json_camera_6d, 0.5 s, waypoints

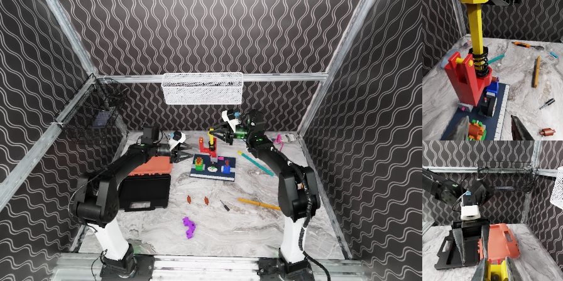R 7 -42 766, -99 -7 9, 11 -77 63, 20. L -99 51 824, 95 8 32, 16 74 -66, 46. Camera 870, -3 -66 -75
{"right": {"position": [0.007, -0.042, 0.766], "rotation": [-0.023, -0.638, -0.769, 0.108, -0.767, 0.633], "gripper": 0.020}, "left": {"position": [-0.099, 0.051, 0.824], "rotation": [0.287, -0.669, -0.685, 0.155, 0.738, -0.656], "gripper": 0.046}}

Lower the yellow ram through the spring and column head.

{"right": {"position": [0.007, -0.039, 0.768], "rotation": [-0.031, -0.652, -0.758, 0.109, -0.756, 0.646], "gripper": 0.000}, "left": {"position": [-0.099, 0.051, 0.824], "rotation": [0.287, -0.669, -0.685, 0.155, 0.738, -0.656], "gripper": 0.046}}
